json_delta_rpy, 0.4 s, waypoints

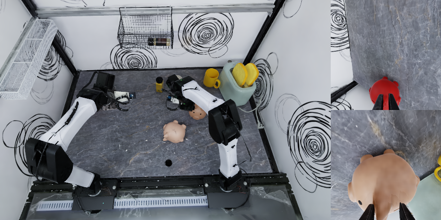R 389 -181 115, 23 -43 -87, 89 -27 37, 33. L 386 216 199, 56 1 -83, -82 -9 -56, 9. Camera -109 -23 915, 51 -1 -86, -3 -100 0

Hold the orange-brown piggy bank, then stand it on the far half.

{"right": {"position": {"x": -5.1, "y": -2.0, "z": -8.2}, "rotation": {"roll": -0.5, "pitch": 2.0, "yaw": 0.6}}}
